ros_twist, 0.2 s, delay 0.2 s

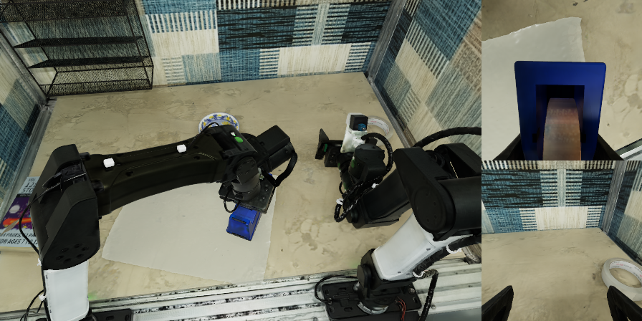R 365 -322 123, 99 -12 -12, -12 -99 -2, 92. L 213 -69 103, 21 -13 -97, -47 -88 2, 56. Camera -136 -15 718, 60 -6 -80, -11 -99 -1

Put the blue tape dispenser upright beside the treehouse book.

right_twist: {linear: {x: 0.000, y: 0.000, z: 0.000}, angular: {x: 0.00, y: 0.00, z: 0.00}}
right_gripper: {position: 0.092}
left_twist: {linear: {x: 0.002, y: 0.040, z: 0.009}, angular: {x: -0.02, y: -0.02, z: 0.15}}
left_gripper: {position: 0.016}
